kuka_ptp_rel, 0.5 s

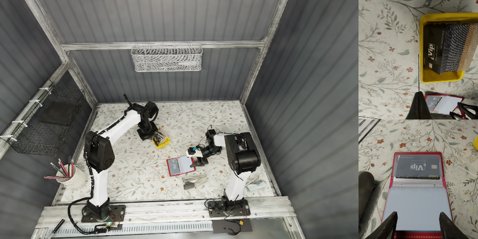R joints 7 105 50 -39 -52 -96, 245 -138 25, -15 78 -61, 98 19 0, 54. L joints -30 120 109 -75 4 -58, 358 88 108, 0 -9 -100, 47 -88 8, 0. Camera -137 -67 886, 63 -1 -78, -4 -100 -1

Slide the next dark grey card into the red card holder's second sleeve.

R: PTP_REL {A1 0.04, A2 -0.05, A3 0.01, A4 -0.01, A5 0.10, A6 0.08}
R: GRIP(55.1)
L: PTP_REL {A1 -2.44, A2 -19.77, A3 -32.93, A4 29.10, A5 11.66, A6 -2.53}
L: GRIP(0.0)
